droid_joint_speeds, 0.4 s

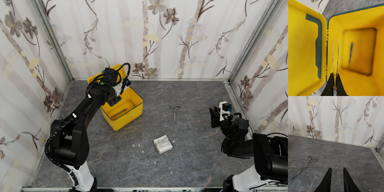R joints -10 88 18 64 -23 -4, 384 -304 147, 97 23 -12, 23 -97 3, 22. L joints -12 100 87 -45 -6 41, 440 230 181, 53 1 -85, -67 -60 -43, 5. Camera -137 79 879, 64 -1 -77, -1 -100 1

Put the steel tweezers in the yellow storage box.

[0.00, 0.00, 0.00, 0.00, 0.00, 0.00, 0.77, 0.01, 0.38, 0.02, -0.02, 0.04, -0.02, 1.00]
